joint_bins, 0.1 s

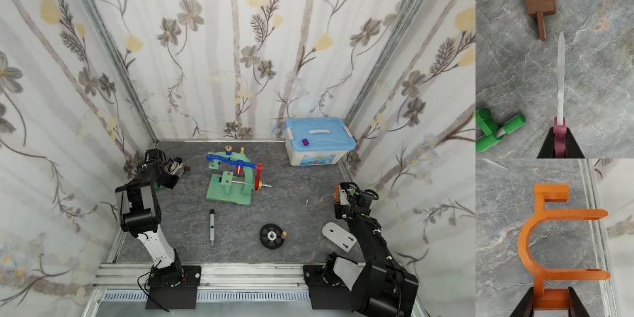R joints -23 59 27 -17 2 -24, 256 -418 84, 59 -28 -76, -9 -95 28, 30. L joints 15 107 75 -42 11 40, 394 381 67, 31 -10 -95, -44 -90 -5, 9. Camera -126 60 897, 63 0 -78, 0 -100 0

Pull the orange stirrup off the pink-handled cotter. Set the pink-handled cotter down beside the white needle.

128 125 127 128 128 124 42 126 122 122 128 129 130 0
